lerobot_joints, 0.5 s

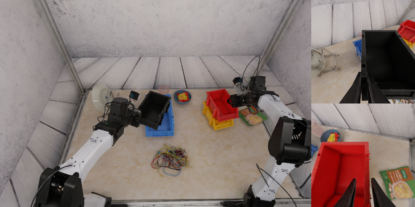R joints -9 108 88 -32 -17 -17, 497 -343 156, 62 19 -76, 24 -97 -4, 35. L joints -18 76 55 -12 8 4, 382 161 217, 76 -38 -53, -45 -90 1, 10. Camera -140 88 867, 66 -1 -75, -2 -100 0
{"right_j1.pos": -9.2, "right_j2.pos": 108.3, "right_j3.pos": 87.7, "right_j4.pos": -32.1, "right_j5.pos": -16.6, "right_j6.pos": -17.3, "right_grip.pos": 38, "left_j1.pos": -17.7, "left_j2.pos": 75.7, "left_j3.pos": 54.7, "left_j4.pos": -11.6, "left_j5.pos": 7.7, "left_j6.pos": 3.9, "left_grip.pos": 10}

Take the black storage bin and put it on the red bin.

{"right_j1.pos": -3.9, "right_j2.pos": 100.7, "right_j3.pos": 96.7, "right_j4.pos": -48.1, "right_j5.pos": -10.8, "right_j6.pos": -10.9, "right_grip.pos": 39, "left_j1.pos": -30.7, "left_j2.pos": 76.1, "left_j3.pos": 54.7, "left_j4.pos": -10.8, "left_j5.pos": -12.8, "left_j6.pos": -8.8, "left_grip.pos": 0}
